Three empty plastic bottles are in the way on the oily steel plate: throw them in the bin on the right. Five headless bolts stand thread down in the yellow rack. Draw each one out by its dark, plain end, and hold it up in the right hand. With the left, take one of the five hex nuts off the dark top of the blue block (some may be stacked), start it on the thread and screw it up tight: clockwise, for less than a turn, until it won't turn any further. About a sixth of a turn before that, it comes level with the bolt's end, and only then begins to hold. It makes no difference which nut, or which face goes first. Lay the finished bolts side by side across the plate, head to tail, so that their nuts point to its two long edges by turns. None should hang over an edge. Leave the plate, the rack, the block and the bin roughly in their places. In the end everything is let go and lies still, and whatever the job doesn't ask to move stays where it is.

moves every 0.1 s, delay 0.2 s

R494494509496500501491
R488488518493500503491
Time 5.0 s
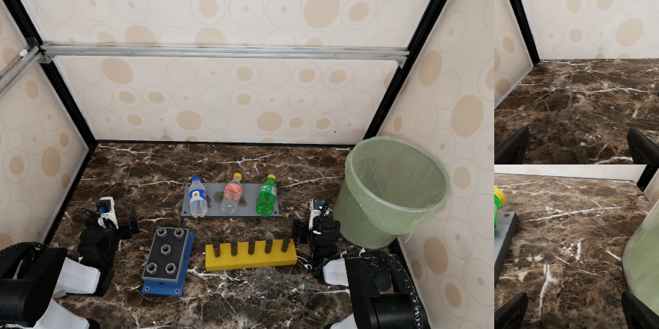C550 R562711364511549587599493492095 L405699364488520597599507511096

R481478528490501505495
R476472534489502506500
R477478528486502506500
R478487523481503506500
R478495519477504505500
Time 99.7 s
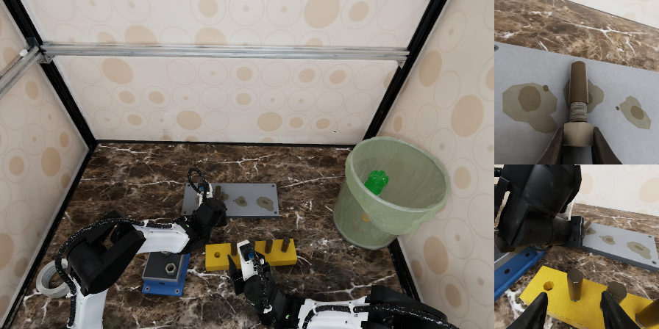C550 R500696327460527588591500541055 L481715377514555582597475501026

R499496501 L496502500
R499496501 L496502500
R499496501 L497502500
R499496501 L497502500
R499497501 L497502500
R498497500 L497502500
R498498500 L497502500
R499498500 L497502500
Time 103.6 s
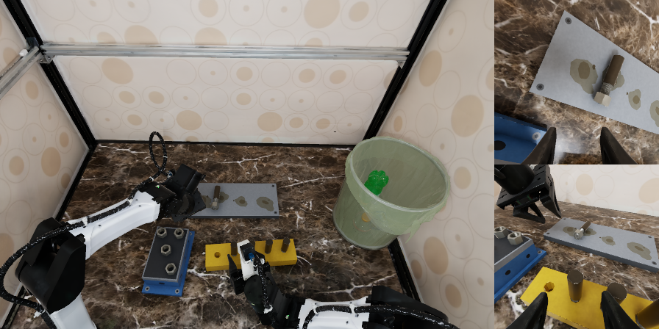C550 R500695327460527588591501541055 L464699366514587547585465539043

L484481475479486484500
L485482475479486484500
L486482476480485484500
L487483476480485484500
L487485476480485484500
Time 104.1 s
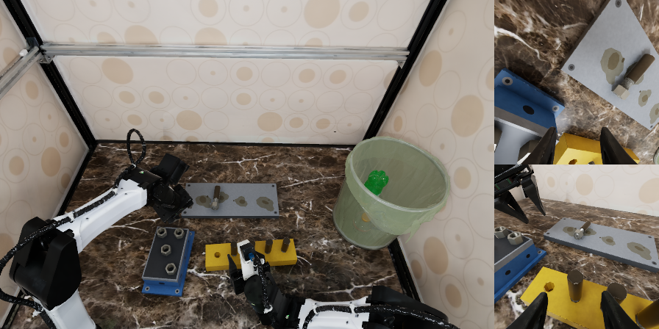C550 R500695327460527588591501541055 L456698360520595526572468562043

L488486476479484484500
L489487476479484484500
L490488477479484484500
L490490476479484484500
L491492477479484485500
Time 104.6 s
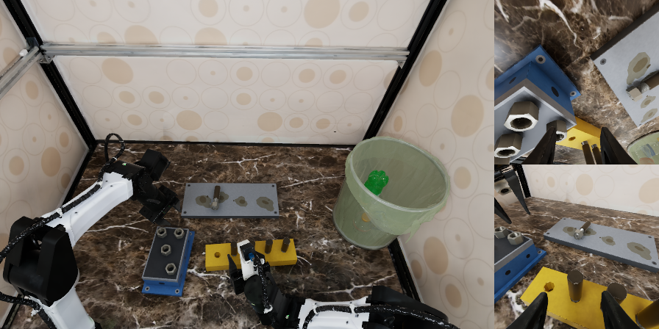C550 R500695327460527588591501541055 L450697355529595510555475579043

L493493479480486486500
L496495479482488487500
L499496482486491490500
L500496483487492491500
L499498482486492491500
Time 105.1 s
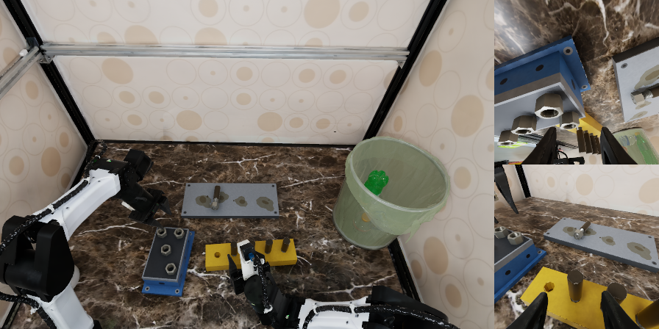C550 R500695327460527588591501541055 L445696351541591499537485592043

L497498481485491491500
L495500481484491491500
L497499481485492492500
L500498483487494493500
L502497484489496494500
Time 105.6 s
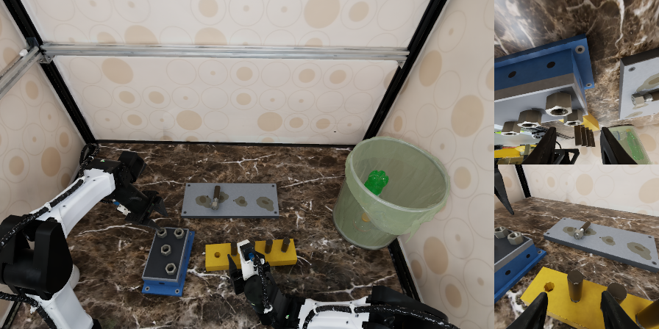C550 R500695327460527588591501541055 L443697350546589495529491595043

L503497486491496495500
L502497487492497495500
L502497487492497495500
L502496488492497495500
L501497489493497496500
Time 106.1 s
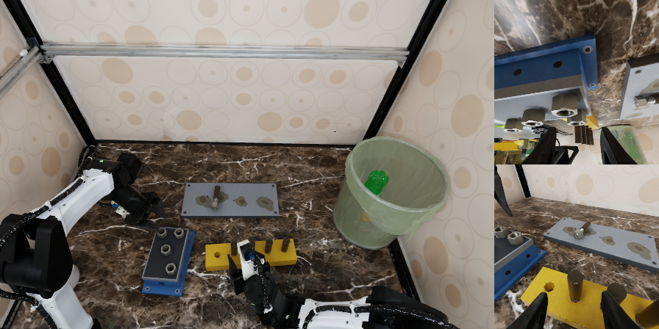C550 R500695327460527588591501541055 L442697348548588492527494596043

L501498492495498498500
L501499495497499499500
L501499498
hold
hold
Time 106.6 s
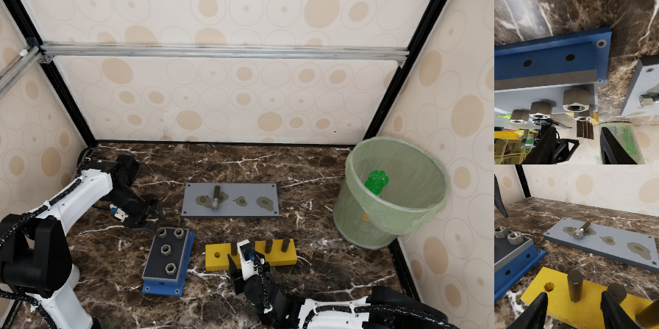C550 R500695327460527588591501541055 L443696346551585488524499597043

hold
hold
R500500500500500500479 L499508501501499500500
R500500500500500500479 L499517501501498501500
R498504505501497500488 L499524502
R496508510501493500500 L499524506503498501500
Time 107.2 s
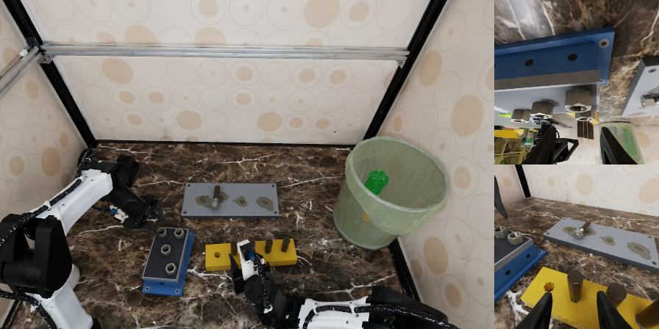C550 R500695327460527588591501541046 L443696345551585487524500597043

R496509508501494500500 L499516509504499500500
R494513507501493499500 L499510509504499500500
R493514504501493499500 L499504508503500500500
R494516505500493498500 L499502506
R498512504501495498500 L499502505
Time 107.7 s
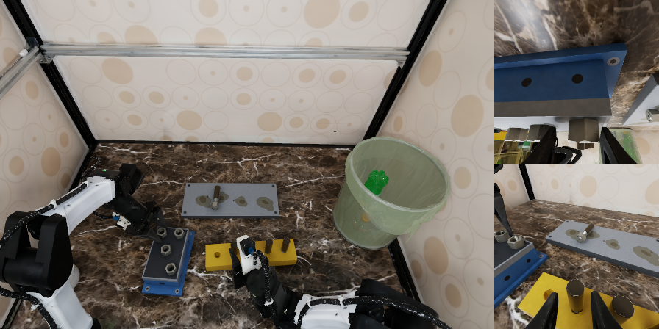C550 R499695331457525586590503544034 L443704344551585487522501597043

R498509502501496498500 L499502505
R497509502501497498500 L499501504
R498512503501498498500 L499501503
R498511505 L500500502
R497509505
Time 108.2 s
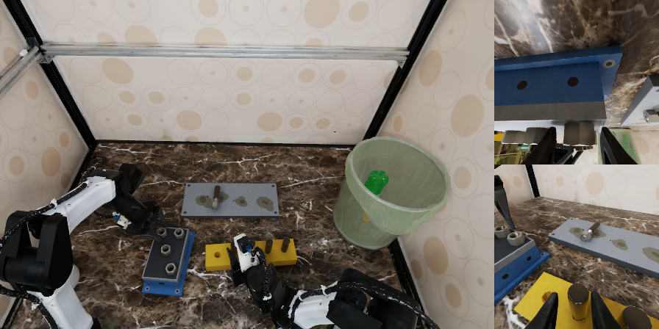C550 R497699333452526584587503549034 L442704345551585488522500598043

R497504504
R498501503
R499500502
hold
R500503501
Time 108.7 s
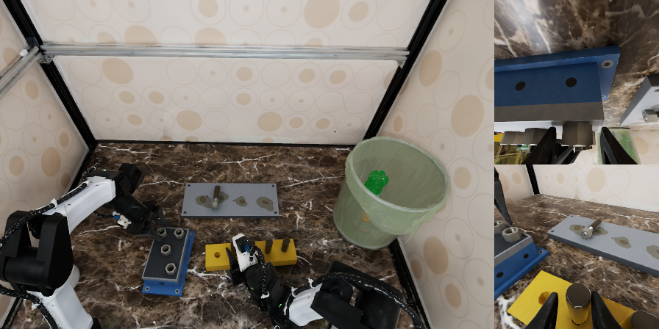C550 R496702334452526584587502549034 L442704345552585489522500598043

R500504501
R500503500
hold
hold
hold
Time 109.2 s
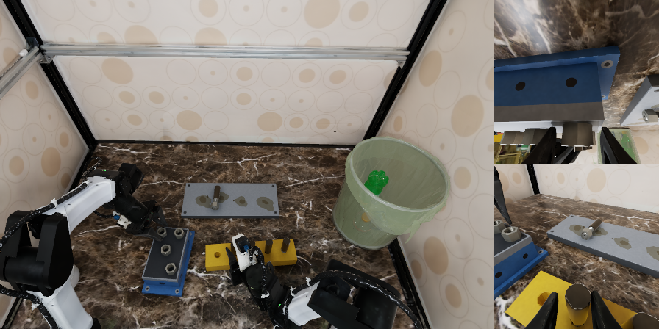C550 R496702335452526584587502549034 L442704345552585489522500598043

hold
hold
R501501500499500499481 L500500500501500501477
R501501500499500499481 L500499501501500501477
R500501500499500500489 L500499500501500501487
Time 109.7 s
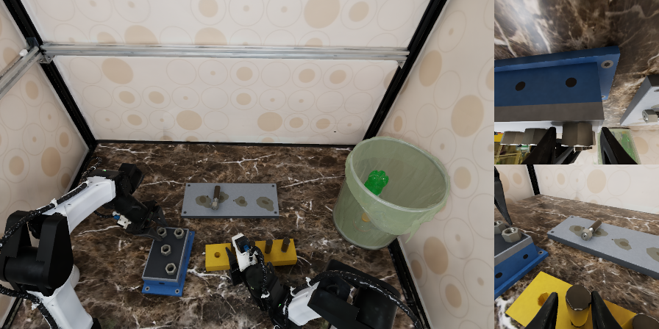C550 R496702335452525584587501549030 L442704345552585489522500598038

R500501499499500500493 L499500501501500501494
R500501499499500500494 L499500501501500501494
R500501499499500499494 L499500501501500500494
L499500501501500500504
hold
R501501500500500500504
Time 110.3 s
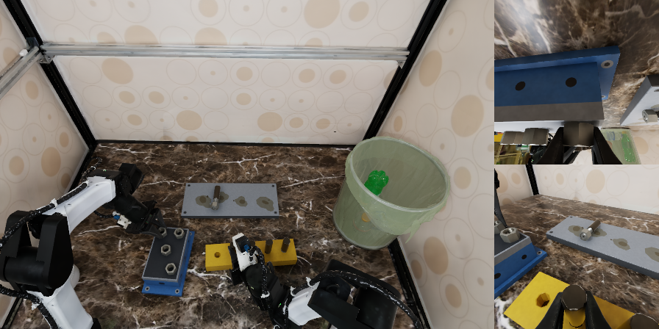C550 R496702335452526584587501549022 L442704345552585489522500598026

R501501500500500500490
hold
R499491501503500504504 L500493500
R498481503505501509500 L500487500
R498479503506501509500 L503479501503500499500
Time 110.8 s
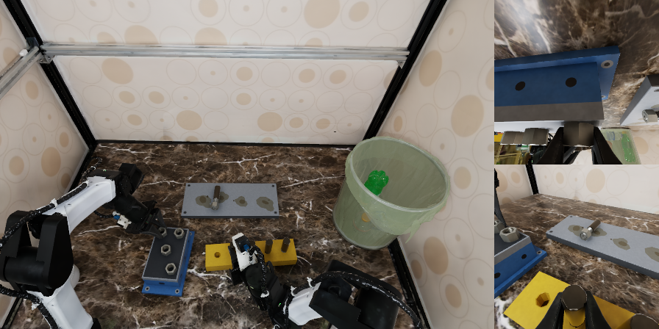C550 R496702335453526584587501549022 L442704345552585489522500598026

R498477503506501509500 L506471501506500497500
R497472502507500511500 L510469500509500494500
R498466502508500513500 L512470499511500492500
R498458502509500515500 L516474499512501490500
R498449502510501517500 L518480498511501488500
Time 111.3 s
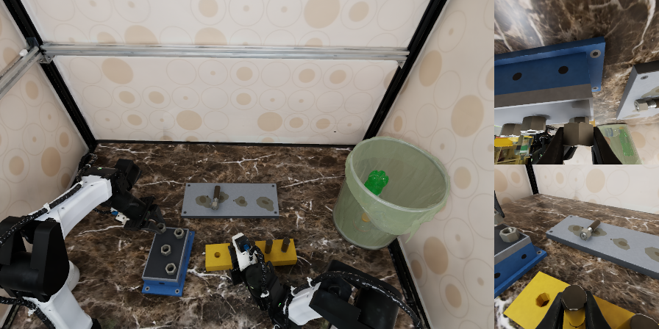C550 R496702335453526584587501549022 L442699347552585496522492597026

R499439501512500520500 L520482499511501487500
R500431502514501523500 L521481501512502487500
R500432505511501524500 L522479503514502487500
R499432508507500525500 L522478503514503486500
R498433513502499530500 L522478503514503486500
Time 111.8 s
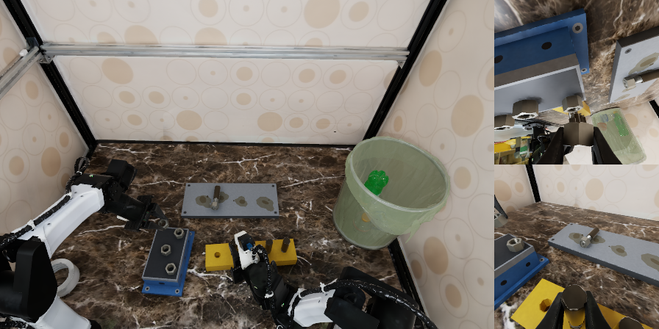C550 R497696335452522585587503549022 L446693347559580507521476595026

R496434519499498533500 L521478504514504486500
R493436522496497535500 L521477504515505486500
R492438521495496536500 L521476504515505486500
R491437520495495538500 L522476503516506486500
R491435520496495539500 L522475503516506485500
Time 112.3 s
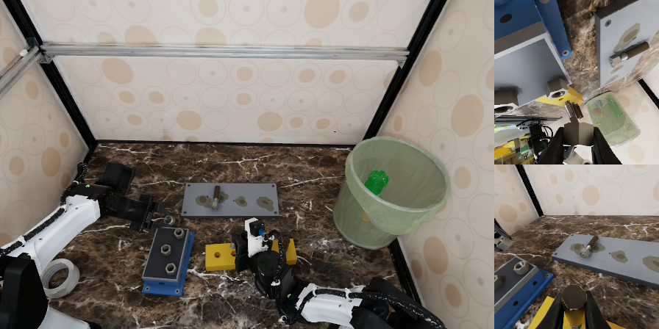C550 R499689339450520584586521547021 L450689348567572517520461590026

R491433521496494539500 L522474504516507485500
R490432521497494539500 L521473504516507485500
R490433521497494538500 L521472504517507486500
R489435521497494537500 L521472503517508486500
R490439521496493536500 L521471502518508486500
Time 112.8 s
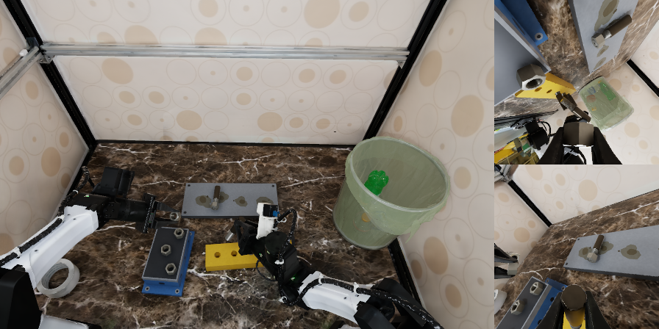C550 R500685347444522580574557537021 L456685349577560524518444581026

R490441521496493535500 L521471503518509486500
R491442521496493534500 L521471502518509486500
R490441521497493534500 L521469502519510487500
R491441522498493534500 L520468501519510487500
R491441522498493533500 L519468501520510487500
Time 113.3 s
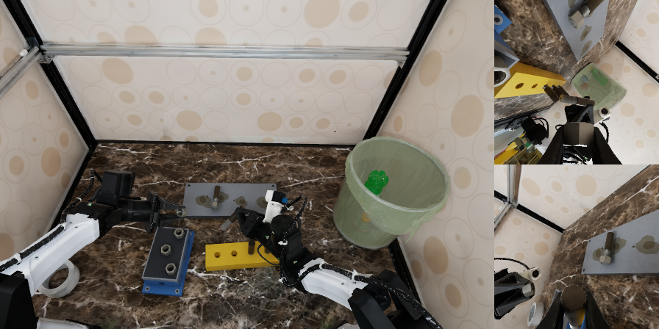C550 R501682354437521575553582521021 L461680350584547528515431571026

R492441522498493533500 L519468500520511487500
R492439522500493533500 L519468499520511487500
R492439522500493533500 L519468499520512488500
R492440522501493532500 L519470499520512488500
R492441523501493532500 L520473500519512489500
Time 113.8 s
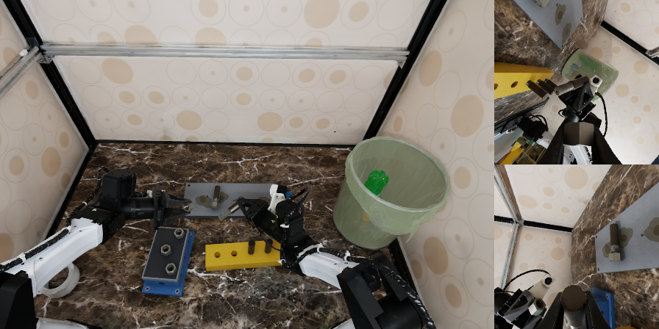C550 R501683361432522570529596498021 L466674351590532528511419558026

R492441523501493531500 L521477501518512490500
R493440517507494526500 L516482499514510492500
R492441513509494523500 L515483501512509493500
R490442511510493522500 L514484501512508494500
R489443512511493521500 L515486502511507494500
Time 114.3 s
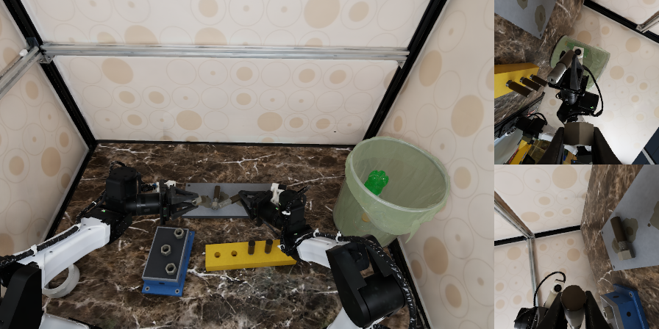C550 R501684369427520565505597476021 L472669353595519524507411544026

R492444511513494518500 L513485501510506495500
R491444507515495516500 L511484502509506495500
R489443504517495514500 L510485503509505496500
R487443503518494513500 L511486504508505496500
R486444503518494513500 L512485505508505496500
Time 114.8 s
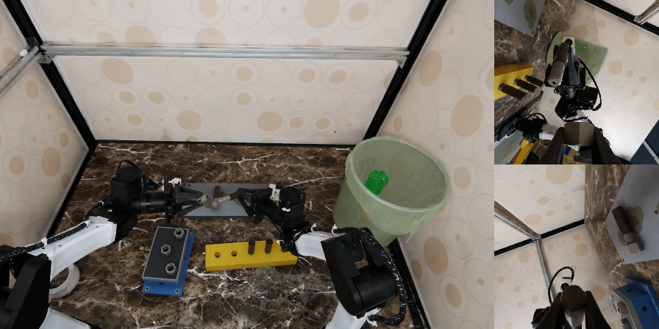C550 R500684370423517561493594465021 L475669354596516522506409540026

R487445502518495512500 L511482504509504496500
R489446502519496511500 L508481503509504497500
R491446502520496510500 L506482502509503497500
R492446503521497510500 L505483502508503497500
R492446504521497510500 L505484501508503497500
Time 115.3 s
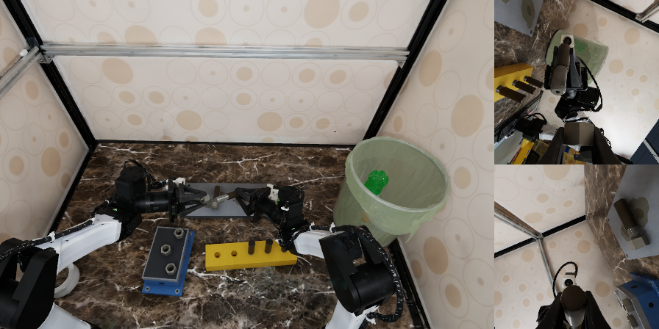C550 R498684370421516559490592462021 L477670355597515520505409540026

R493446504521497510500 L505484501508503497500
R494449503520498509500 L505486501507503498500
R496457501518498508500 L503490500505503498500
R498468500514499506500 L502495499502502499500
R500476499511500505500
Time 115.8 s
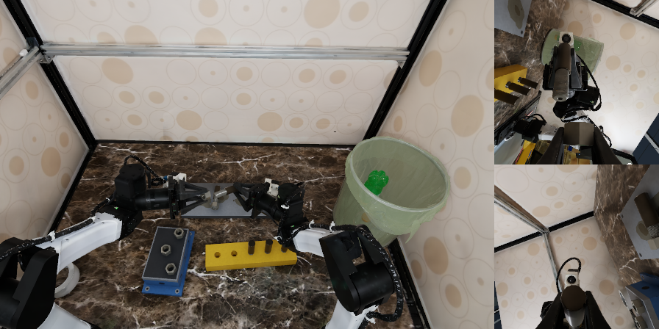C550 R497678372419508558488594469021 L478666356597511520504406535026

R501481500508501503500
R501485501507501503500
R501490501504501502500
R501492501503501501500
R501496501
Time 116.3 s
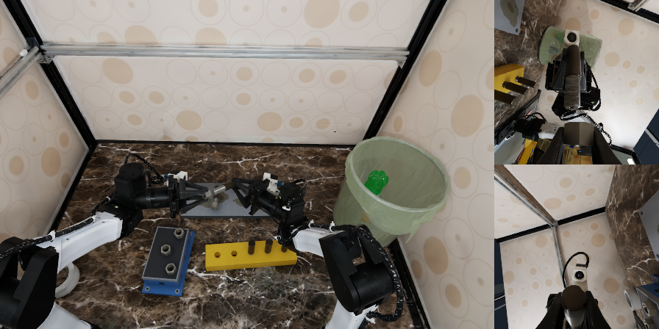C550 R496672371418500558485596478021 L478665355598510518504406533026

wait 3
L500504499
L500506498498500501500
L500506498
L499506499
L499505499
L499505499
L499505499
L499505499
L499505499
L499504499
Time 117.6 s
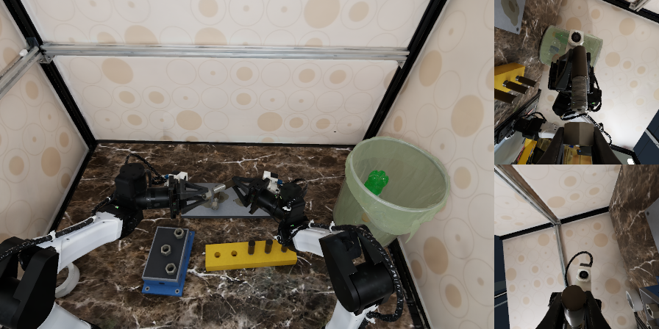C550 R496671372418499558484597479021 L479666355598511518504406534026

L499503499
L499503499
L499503499
L499502499
L499502499
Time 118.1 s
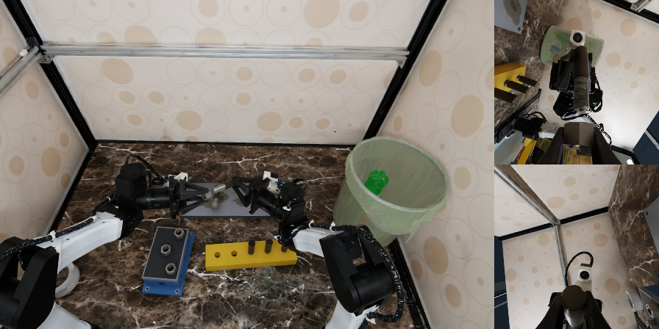C550 R496671371418499558484596479021 L479666355598511518504406535026

hold
hold
hold
hold
hold
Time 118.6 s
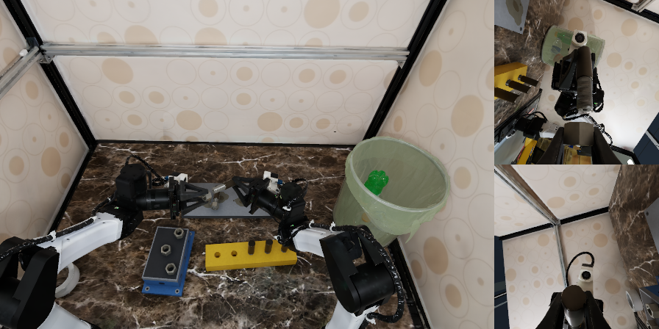C550 R496671371418499558484596479021 L479667355598512518505406535026

R497501498500500500490 L500499500500500499490
R495500496500499500490
R492500494500498500490
R491501493 L501497501
R492501494500497500490 L500497501
R493501494 L500498501
R496501496
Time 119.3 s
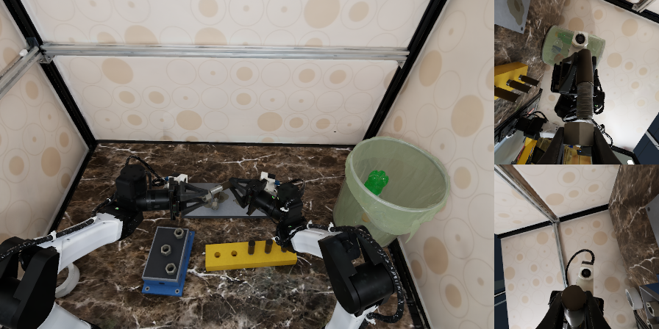C550 R493670370417499556484597479021 L478667354598512518505406535026

R495500495500498500490
R494499495
R493498494500497500490
R495499495
R497499497
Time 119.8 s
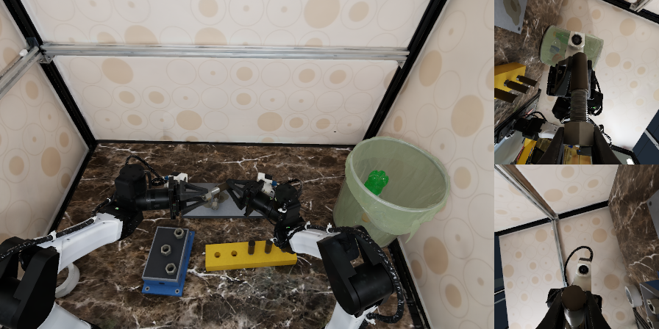C550 R491670369416499555485597479021 L479666355598511518504406534026

hold
hold
hold
hold
R499499499499499500490 L501500500503501503490
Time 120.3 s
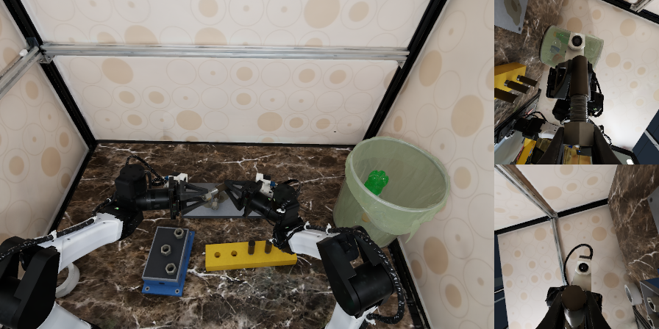C550 R490670368416499554485597478021 L479667355598511518504406535026

R499499499498499499490 L501501501506502506490
R500499500497499497490 L502501502510504510490
R500497500497499496490 L503499503514505513490
R500497500496498495490 L503499503517506516490
R499501499495497494490 L504503502519506518490
R498505497493496494490 L504507502519506520490
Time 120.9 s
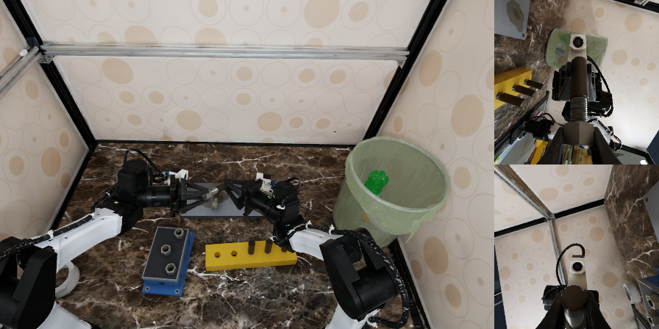C550 R491670368416503554488596475021 L479666356597516516512404525026

R498508496492496493490 L504510502519506522490
R497509494491495493490 L504511500519507522490
R496508493491494493490 L503510498520507523490
R495506492492493493490 L502509497520507523490
R494506492492493494490 L502508497521508523490
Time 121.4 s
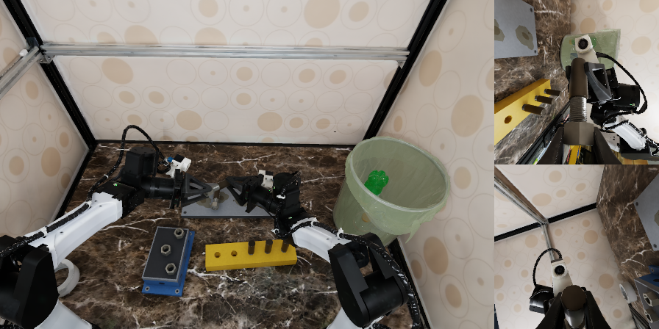C550 R492669370417512554494595469021 L480666357594532514532405500026

R494505491492493494490 L502507497521508523490
R495505491492493494490 L501507496521508523490
R495505491492493494490 L501506496520508523490
R495504491492493494490 L501505497520508523490
R495503492492493494490 L501504497520508522490
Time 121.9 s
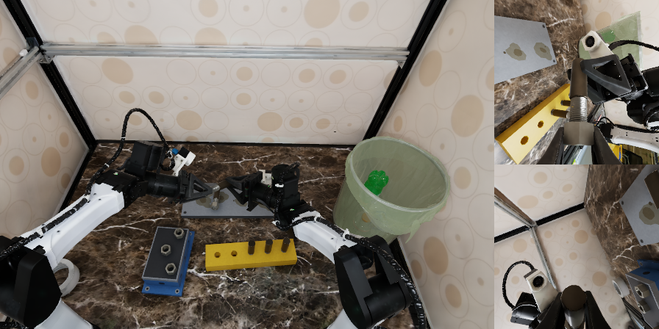C550 R492670370417523550502592461021 L480667358586548517551418474026

R495503492492493494490 L502504497521509522490
R495503491492494495490 L501504497520509522490
R495503491491494495490 L501503497520508523490
R494502492491493496490 L500502497520508523490
R494502493491493496490 L499501497520508523490
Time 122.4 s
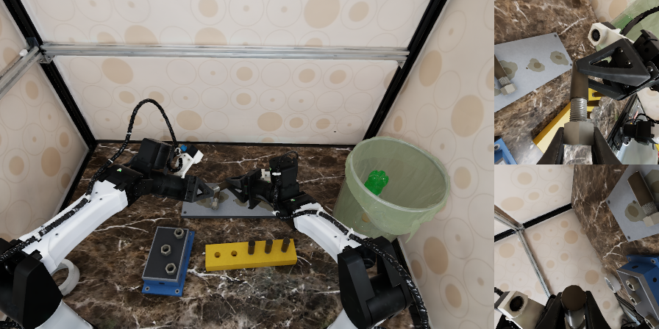C550 R492671369418534545511588453021 L480667358575561524564441451026

R493501493492493496490 L497501497520507523490
R491502494492493496490 L496501497520507523490
R490503494491492497490 L494502497520506523490
R489505495491492497490 L493502497520506524490
R489506494490492497490 L493503497519506524490
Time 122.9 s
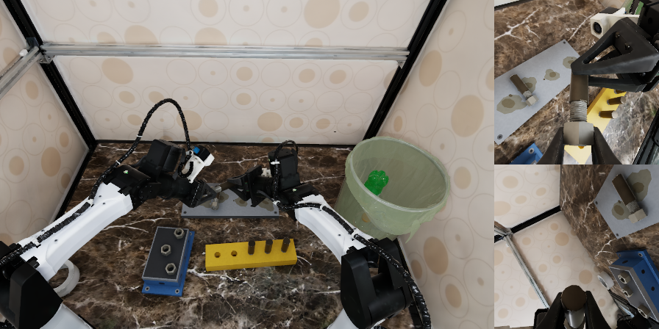C550 R493670369420545541519583447021 L481667358564569534567471432026

R489506493490492497490 L493504496519506524490
R490507493489492497490 L494504496519506523490
R490508493489492497490 L494505495519506523490
R490510492489493497490 L494506495519506524490
R490511492488493497490 L494507495518506524490
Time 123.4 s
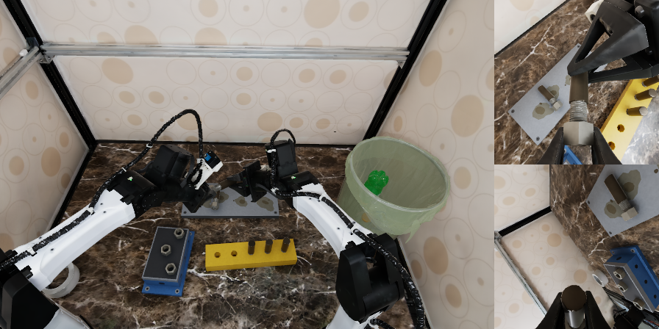C550 R493669369423553535526577442021 L481665358552571549565505424026

R490511492488493497490 L494507495518507524490
R490511492487493497490 L494506495519507524490
R491512491486494496490 L494507495519507525490
R491513490485494496490 L494507494518507526490
R492513490485495496490 L495507494518507526490
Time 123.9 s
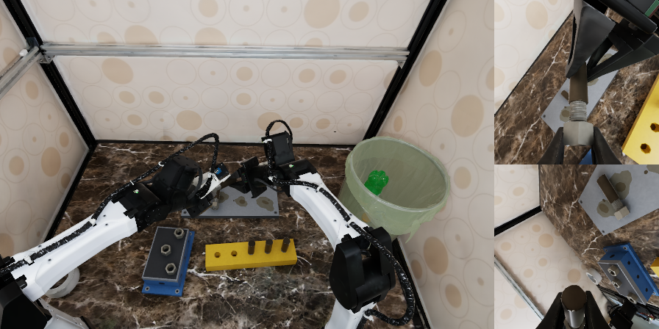C550 R493668370425560529533572439021 L481665359541566563555537426026

R500500500500500500490 L500500500500500500490
R500500500500500500490 L500500500500500500490
R500503498 L501502498
R499502497 L501501496
R499502497497499502490 L500501497
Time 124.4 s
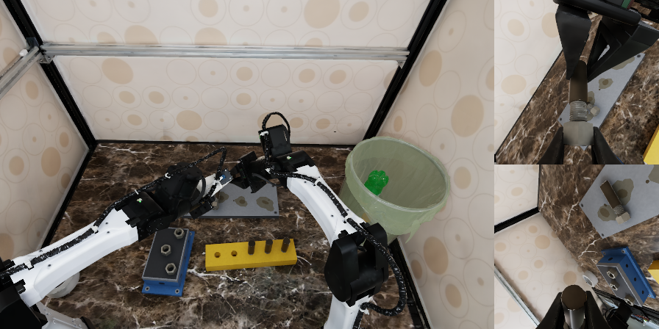C550 R493667372428563529538572442021 L481664360537559572553550432026

R499502497497499502490 L500501497
R500509493494499500535 L503486501503500497490
R502517489491499499535 L506472505507500493490
R503522487489499497523 L506463508510499491490
R504528484487498496500 L506450512515497488490
R505530483486498495500 L507442514517497486490
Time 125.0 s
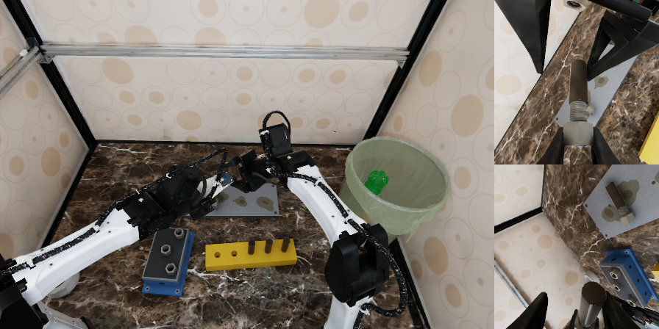C550 R492665372427561531537573443055 L482665359538561569552548429026

R514523480486498496500 L507443514517497486490
R523515477486498496500 L507443513517497486490
R534509475488495492500 L509448516516494484490
R543507475490492489500 L511454517514491482490
R540516476489491487500 L511456518513490481490
R541531474488488482500 L514462523512485477490
R541542473487486478500 L517465527512481473490
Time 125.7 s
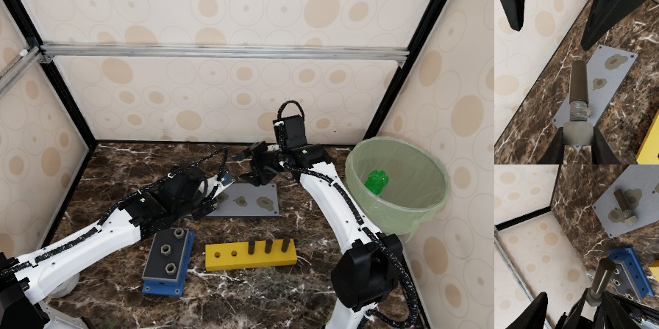C550 R500653372427558535538578451055 L483667359538562569554546429026

R544544473489484476500 L520468532512477469490
R545549474490484475500 L522470534513474467490
R545560472489484473500 L521469535513473466490
R532564473484488478500 L516456531516478470490
R531561470485488478500 L515454531516478470490
